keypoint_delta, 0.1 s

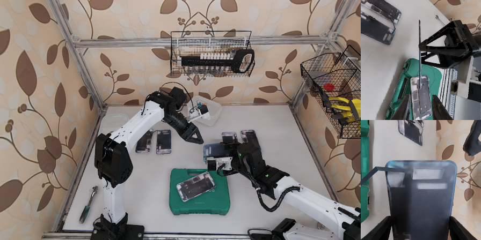R 146 726 452, -42 51 75, 1 -83 56, 76. L 49 664 476, 69 68 -24, 25 -53 -81, 26. Camera 893, -3 75 66, 100 4 0

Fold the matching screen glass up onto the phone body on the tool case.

R500500500500482512500518488 L517519495499506510498500503
